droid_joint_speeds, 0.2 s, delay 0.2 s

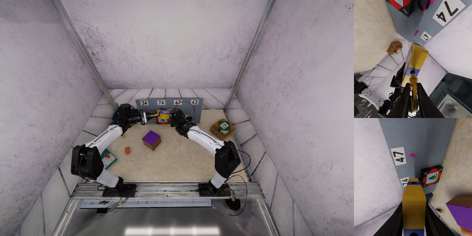R joints 40 94 78 -13 20 113, 424 -40 275, 87 24 -44, -47 8 -88, 30. L joints -10 90 69 -1 51 -116, 405 99 297, 43 -87 -24, 69 14 71, 12. Camera -142 -67 893, 66 0 -75, 0 -100 0

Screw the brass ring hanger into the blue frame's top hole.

[0.01, 0.01, 0.02, -0.02, 0.02, 0.01, 1.00, -0.04, 0.06, 0.05, 0.02, -0.02, -0.01, 1.00]
